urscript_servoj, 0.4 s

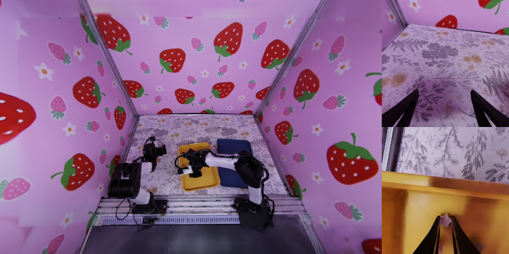R joints 57 114 73 -36 -18 -47, 182 61 21, -12 36 -93, 96 26 -3, 20. L joints 0 89 24 34 -1 -5, 383 305 64, 86 1 -51, 5 -100 7, 93. Camera -105 60 889, 63 0 -78, -1 -100 0
servoj([0.9975, 1.9813, 1.2722, -0.6265, -0.3136, -0.8168]) # right
rq_move(200) # right
servoj([0.0034, 1.5469, 0.4267, 0.5905, -0.0166, -0.0788]) # left
rq_move(0) # left

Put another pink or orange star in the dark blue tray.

servoj([0.9985, 1.9772, 1.2796, -0.6227, -0.3102, -0.8151]) # right
rq_move(156) # right
